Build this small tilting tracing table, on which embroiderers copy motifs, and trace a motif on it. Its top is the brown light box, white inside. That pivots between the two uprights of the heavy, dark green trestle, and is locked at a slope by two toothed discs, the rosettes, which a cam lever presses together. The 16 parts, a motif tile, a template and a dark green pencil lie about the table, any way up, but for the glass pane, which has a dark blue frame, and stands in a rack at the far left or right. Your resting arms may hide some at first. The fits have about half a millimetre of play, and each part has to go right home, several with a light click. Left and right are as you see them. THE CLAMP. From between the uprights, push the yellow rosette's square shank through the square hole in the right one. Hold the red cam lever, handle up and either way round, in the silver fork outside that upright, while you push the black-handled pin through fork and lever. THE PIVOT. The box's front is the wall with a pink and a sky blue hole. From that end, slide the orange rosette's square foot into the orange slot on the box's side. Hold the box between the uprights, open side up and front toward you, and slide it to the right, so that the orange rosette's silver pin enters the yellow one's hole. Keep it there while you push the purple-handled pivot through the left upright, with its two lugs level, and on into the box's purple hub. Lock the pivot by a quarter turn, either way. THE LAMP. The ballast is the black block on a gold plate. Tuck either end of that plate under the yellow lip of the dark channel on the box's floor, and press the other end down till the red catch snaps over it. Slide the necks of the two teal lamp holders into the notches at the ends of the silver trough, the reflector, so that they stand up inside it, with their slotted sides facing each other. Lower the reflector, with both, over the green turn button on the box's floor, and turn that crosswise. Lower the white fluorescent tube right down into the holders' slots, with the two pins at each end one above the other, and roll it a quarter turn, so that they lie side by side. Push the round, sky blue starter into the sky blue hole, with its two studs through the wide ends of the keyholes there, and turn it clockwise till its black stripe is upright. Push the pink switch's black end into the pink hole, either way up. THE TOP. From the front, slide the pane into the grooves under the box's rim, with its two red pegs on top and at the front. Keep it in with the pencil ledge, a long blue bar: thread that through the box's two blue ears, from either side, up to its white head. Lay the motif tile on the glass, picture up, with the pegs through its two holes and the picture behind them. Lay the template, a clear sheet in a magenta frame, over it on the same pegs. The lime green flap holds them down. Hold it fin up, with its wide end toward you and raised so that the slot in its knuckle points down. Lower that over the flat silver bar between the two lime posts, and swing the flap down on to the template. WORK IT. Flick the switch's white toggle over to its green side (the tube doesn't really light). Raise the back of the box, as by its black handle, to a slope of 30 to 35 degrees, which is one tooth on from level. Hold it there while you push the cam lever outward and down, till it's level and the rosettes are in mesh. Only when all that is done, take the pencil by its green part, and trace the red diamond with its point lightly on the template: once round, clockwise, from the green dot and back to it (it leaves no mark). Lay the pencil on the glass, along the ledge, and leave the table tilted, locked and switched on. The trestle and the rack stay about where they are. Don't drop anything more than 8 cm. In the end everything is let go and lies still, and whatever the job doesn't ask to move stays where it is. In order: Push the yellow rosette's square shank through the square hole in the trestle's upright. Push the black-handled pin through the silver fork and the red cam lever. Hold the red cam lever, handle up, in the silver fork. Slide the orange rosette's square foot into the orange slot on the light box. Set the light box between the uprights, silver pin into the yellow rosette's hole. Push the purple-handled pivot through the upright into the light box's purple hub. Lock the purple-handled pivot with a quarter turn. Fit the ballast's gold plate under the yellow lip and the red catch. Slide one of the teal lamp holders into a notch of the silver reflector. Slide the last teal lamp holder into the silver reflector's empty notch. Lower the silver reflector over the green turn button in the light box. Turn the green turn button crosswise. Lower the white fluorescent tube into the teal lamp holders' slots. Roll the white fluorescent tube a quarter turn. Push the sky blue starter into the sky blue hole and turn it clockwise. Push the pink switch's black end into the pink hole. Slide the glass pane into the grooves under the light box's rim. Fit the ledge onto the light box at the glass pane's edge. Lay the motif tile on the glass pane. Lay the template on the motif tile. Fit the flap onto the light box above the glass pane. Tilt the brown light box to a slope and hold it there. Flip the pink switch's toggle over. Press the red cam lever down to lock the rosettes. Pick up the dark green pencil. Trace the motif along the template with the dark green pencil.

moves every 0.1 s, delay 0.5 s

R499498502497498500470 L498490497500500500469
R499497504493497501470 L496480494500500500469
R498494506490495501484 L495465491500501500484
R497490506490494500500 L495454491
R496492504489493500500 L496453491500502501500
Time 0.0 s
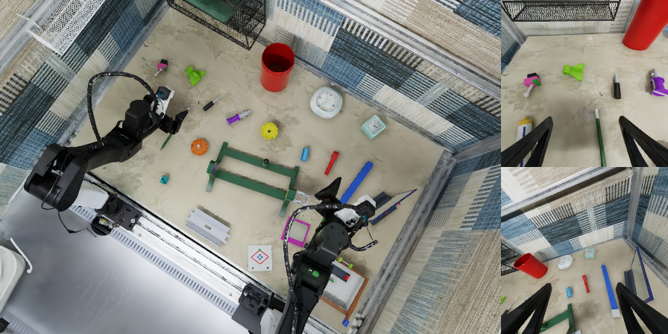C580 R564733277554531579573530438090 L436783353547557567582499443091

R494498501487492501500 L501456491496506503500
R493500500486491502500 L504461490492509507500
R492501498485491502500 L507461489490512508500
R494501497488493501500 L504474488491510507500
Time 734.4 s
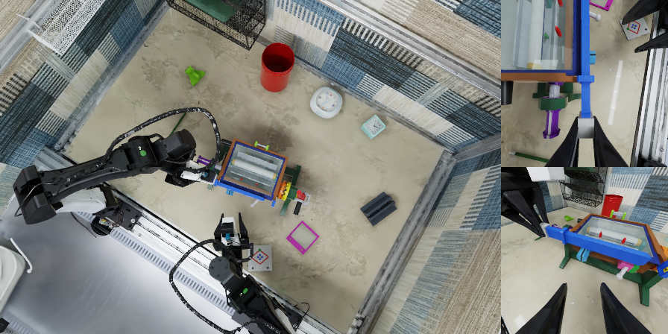C580 R484770263497534594600497504048 L462766289546587484468499405016

L509499498
L507499498
L505499499
L502499500
L502499500
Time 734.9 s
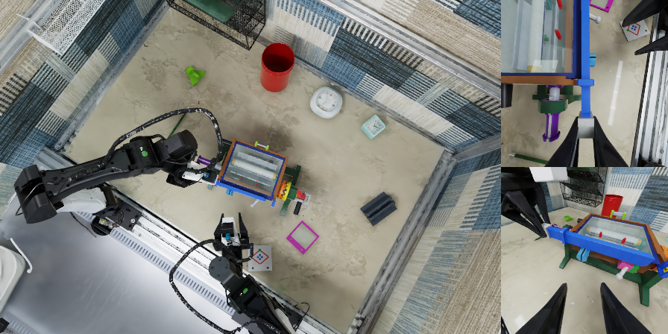C580 R484770263497534594600497504048 L462766288546587483468499405016

hold
hold
hold
hold
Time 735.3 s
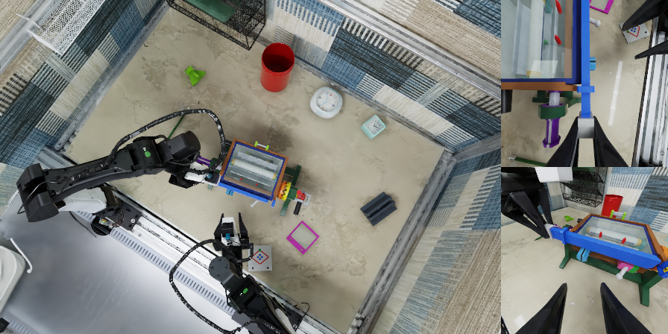C580 R484770263497534594600497504048 L464766288546587483467499406016

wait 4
L503499500
L505499499
L506499498
L506499497
L506499498
L506499498
L507499498
L506499498
L506499498
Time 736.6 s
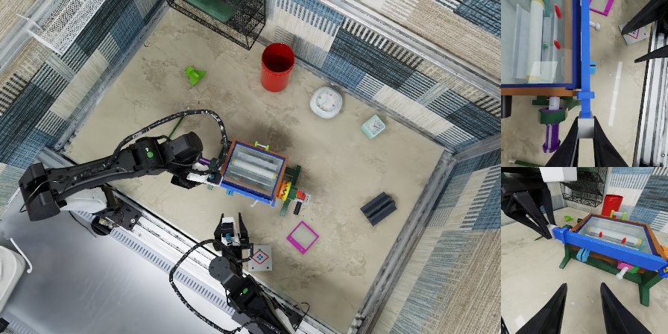C580 R484770263497534594600497504048 L466766287546587483467499406016

L506498498
L507498498
L507498498
L507498497
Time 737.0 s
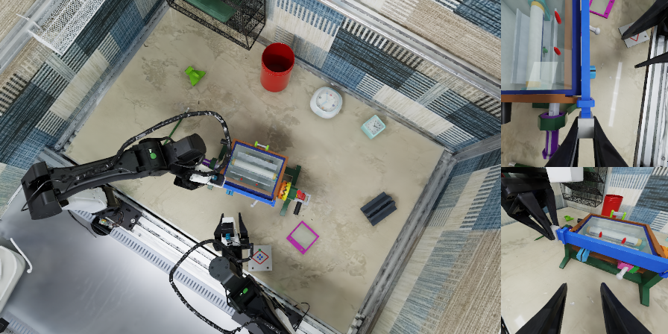C580 R484770263497534594600497504048 L468766286546587483466499406016

L507498497
L505498498
L505498498
L504498499
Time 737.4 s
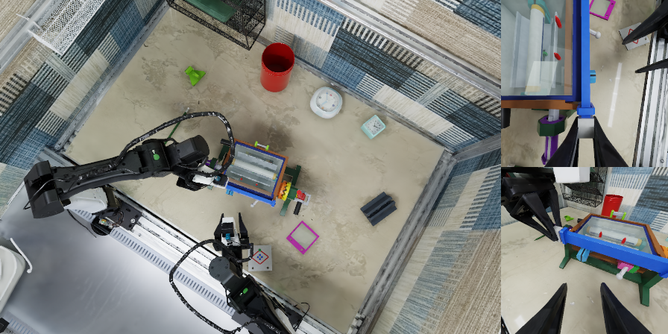C580 R484770263497534594600497504048 L470766286545587483467498406016

L504498499
L504498499
L504498499
L504499499
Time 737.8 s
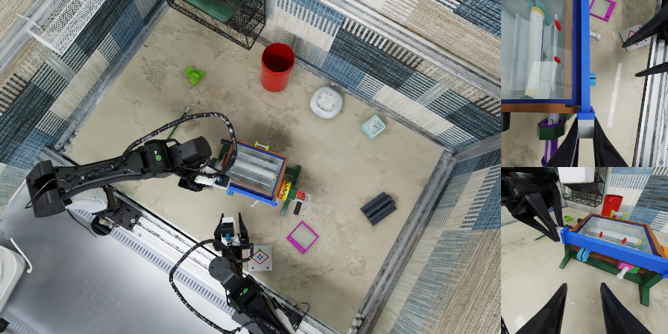C580 R484770263497534594600497504048 L470766285545588483467498406016

L503499499
L503499500
L502499500
L502499500
L502499500
L502499500
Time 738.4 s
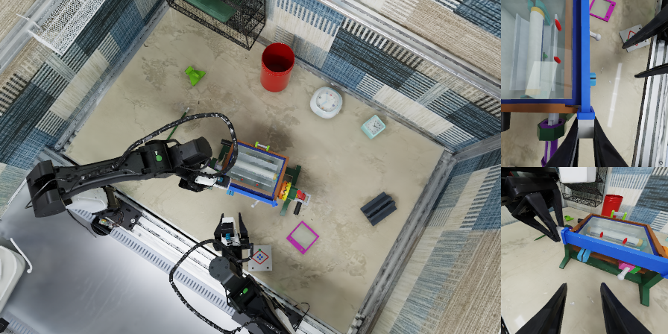C580 R484770263497534594600497504048 L471766285545588483468498405016

L502499500
L502499500
L502499500
L502499500
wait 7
L500499500
L499499500
L498499501
L496499501
L497499500
L497499500
L497499500
L497499500
L497499501
L497499500
L497499500
L497499500
L497499500
L497499500
L497499500
L497499499
L497499499
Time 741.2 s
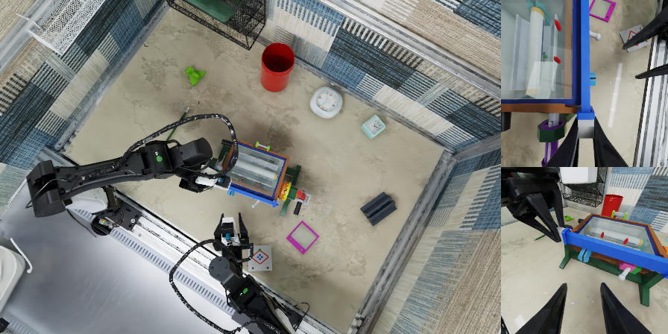C580 R484770263497534594600497504048 L471766285546587483467499406016

L497499499
L498499499
L498499499
L498500499
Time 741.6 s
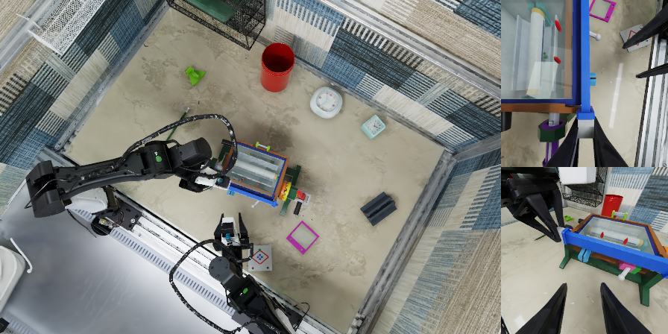C580 R484770263497534594600497504048 L471766285546587484467500406016

L498500499
L500499499
L502499498500500500490
L502499498
L502499498
L502499498
L502499498
L502499498
L502499498
L502499499
L502499499
L502499499
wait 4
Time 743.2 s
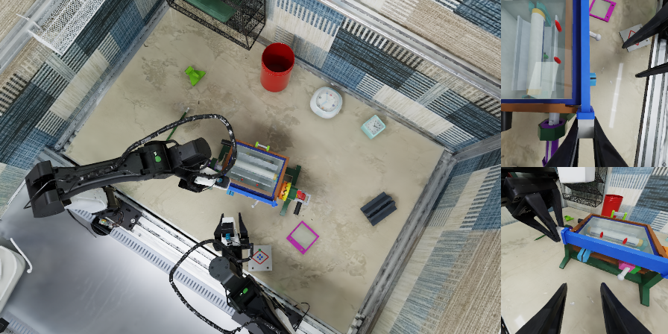C580 R484770263497534594600497504048 L471766285546587484467500406016

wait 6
L501500500500501499514
L501500500500501499511
L501500500500501499509
L498504506
L498504506
L498504506
L498504506
L498504506
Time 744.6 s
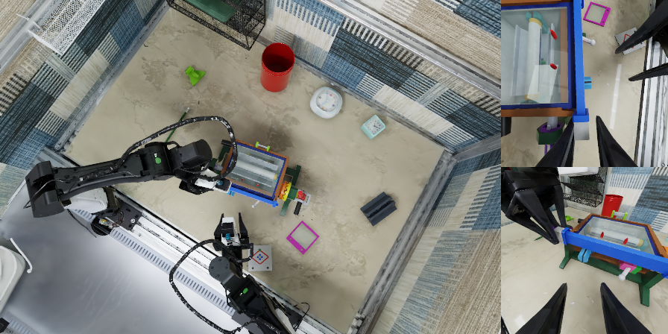C580 R484770263497534594600497504048 L472765283547586482464500407027

L498504505
L498504504
L498504503
L498504503
L498503503
L498503502
L498503502
L498502502
L498502502
L498502502
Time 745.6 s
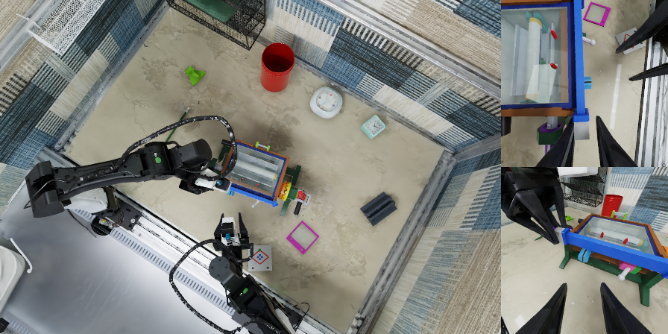C580 R484770263497534594600497505048 L472765284547586482464500407027

L498502502
L498502502
L498502501
L498501501
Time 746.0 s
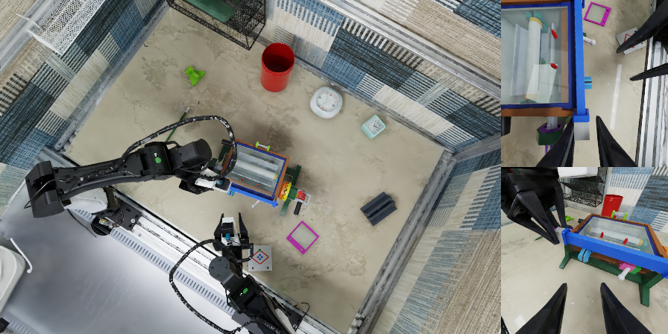C580 R484770263497534594600497505048 L472765284547586482465500406027

L498501501
L498501501
L498501501
L498501501
L498501500
L497501500
L497501499
L497501499
L497501499
L498501499
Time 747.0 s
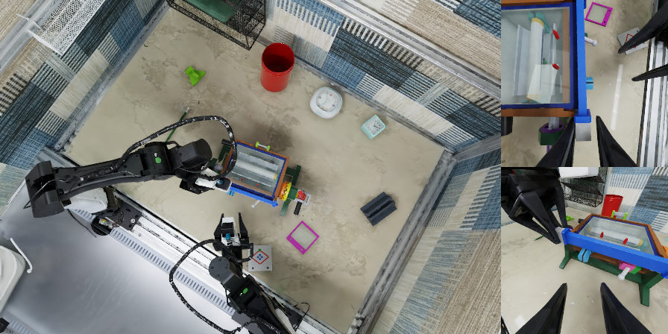C580 R484770263497534594600497505048 L472765284548586483465501406027

L498501499
hold
hold
hold
hold
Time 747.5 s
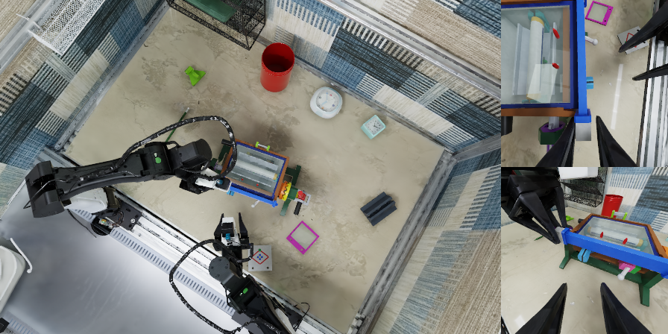C580 R484770263497534594600497505048 L472766284547587483465501406027

R504504495493500497540 L498497501
R508509489487499493540 L496494502
R511512488481499491523 L494490503
R514513490478499491500 L493486505
